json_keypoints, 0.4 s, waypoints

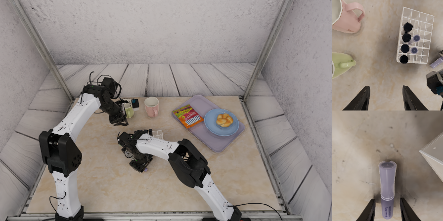R 255 56 17, -1 -1 -100, 82 -58 -1, 36. L 427 143 181, 18 -35 -92, -96 -27 -9, 46. Camera -129 -57 884, 66 0 -75, 0 -100 0
{"right": {"points": [256.8, 57.1, 137.0, 232.5, 72.2, 17.2, 278.0, 40.1, 16.8]}, "left": {"points": [405.6, 184.7, 291.4, 395.5, 134.2, 178.2, 458.7, 151.8, 183.8]}}

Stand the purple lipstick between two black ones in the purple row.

{"right": {"points": [257.3, 56.2, 137.3, 245.6, 62.6, 17.4, 266.1, 48.2, 17.3]}, "left": {"points": [403.7, 184.6, 292.7, 393.3, 132.1, 180.3, 456.9, 149.9, 185.7]}}
